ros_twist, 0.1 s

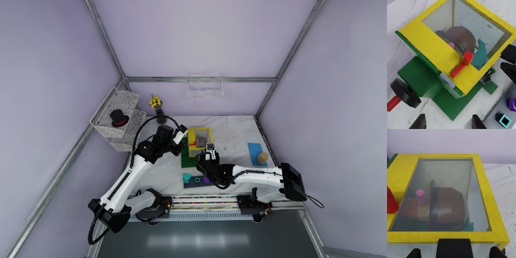R 243 -17 207, 94 7 -35, 7 -100 0, 55. L 250 136 288, 53 -47 -71, -67 -74 0, 39. Camera -126 80 892, 62 -2 -78, -2 -100 1

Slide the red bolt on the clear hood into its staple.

right_twist: {linear: {x: -0.003, y: -0.001, z: -0.002}, angular: {x: 0.00, y: 0.00, z: 0.00}}
right_gripper: {position: 0.056}
left_twist: {linear: {x: 0.000, y: 0.000, z: 0.000}, angular: {x: 0.00, y: 0.00, z: 0.00}}
left_gripper: {position: 0.040}
